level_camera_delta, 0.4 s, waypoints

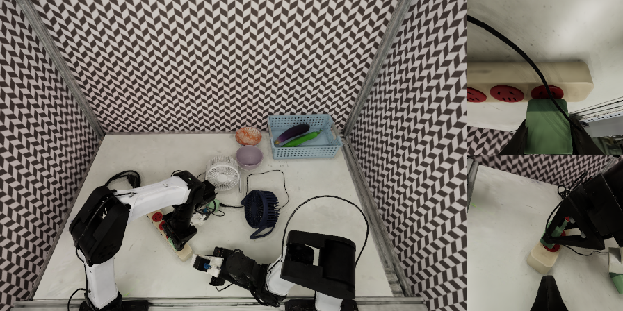R -112 803 256, -84 33 42, 30 -36 88, 0. L -198 807 307, -31 91 -28, 68 0 -74, 40. Camera 875, -1 77 64, 100 1 0

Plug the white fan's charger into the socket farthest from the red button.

R500500500500500500500 L504511502500500500460
